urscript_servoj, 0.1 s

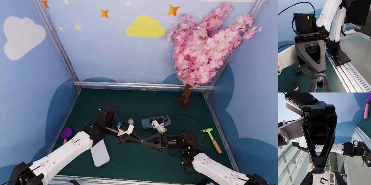R joints 32 67 25 53 -62 93, 174 -32 278, -4 99 9, 10 10 -99, 32. L joints -32 79 59 -12 74 36, 183 -3 289, -32 -93 -15, -94 34 -8, 10. Camera -56 -1 860, 68 0 -73, -1 -100 0
servoj([0.5565, 1.1637, 0.4318, 0.9273, -1.0901, 1.6174]) # right
rq_move(167) # right
servoj([-0.5580, 1.3844, 1.0211, -0.2082, 1.2946, 0.6362]) # left
rq_move(227) # left

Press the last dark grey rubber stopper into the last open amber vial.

servoj([0.5770, 1.1797, 0.4487, 0.9683, -1.0686, 1.6243]) # right
rq_move(165) # right
servoj([-0.5615, 1.3855, 1.0204, -0.2163, 1.2778, 0.6407]) # left
rq_move(255) # left
